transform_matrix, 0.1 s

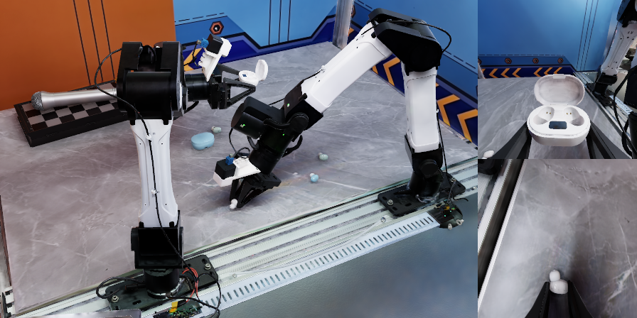R 146 84 20, 0 55 -84, 97 20 13, 19. L 303 -6 205, -17 -98 -5, -98 17 5, 57. Camera -623 446 790, 71 -34 -61, -42 -91 0
right matrix: -0.236 0.972 -0.004 0.146 0.814 0.200 0.545 0.084 0.531 0.125 -0.838 0.020; gripper: 0.019
left matrix: 0.042 -0.985 -0.170 0.303 -0.057 0.167 -0.984 -0.006 0.997 0.051 -0.049 0.205; gripper: 0.057

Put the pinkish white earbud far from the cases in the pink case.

right matrix: -0.217 0.976 -0.008 0.145 0.821 0.187 0.539 0.082 0.528 0.110 -0.842 0.033; gripper: 0.015
left matrix: 0.039 -0.984 -0.173 0.302 -0.056 0.170 -0.984 -0.005 0.998 0.048 -0.048 0.202; gripper: 0.046
